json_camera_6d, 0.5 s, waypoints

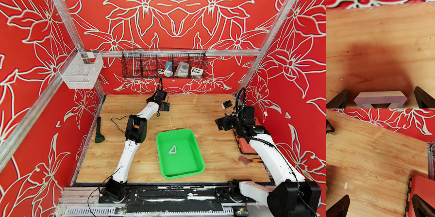R 350 58 815, -11 -16 98, 95 -31 6, 92. L -17 -11 1126, 7 7 100, 99 7 -8, 92. Camera 873, -1 -64 -76
{"right": {"position": [0.350, 0.058, 0.815], "rotation": [-0.295, -0.937, -0.187, 0.949, -0.310, 0.058], "gripper": 0.092}, "left": {"position": [-0.017, -0.011, 1.126], "rotation": [0.072, -0.996, 0.061, 0.995, 0.067, -0.078], "gripper": 0.092}}

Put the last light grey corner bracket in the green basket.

{"right": {"position": [0.350, 0.058, 0.812], "rotation": [-0.299, -0.935, -0.190, 0.947, -0.315, 0.059], "gripper": 0.092}, "left": {"position": [-0.016, -0.011, 1.127], "rotation": [0.072, -0.995, 0.064, 0.995, 0.067, -0.077], "gripper": 0.092}}
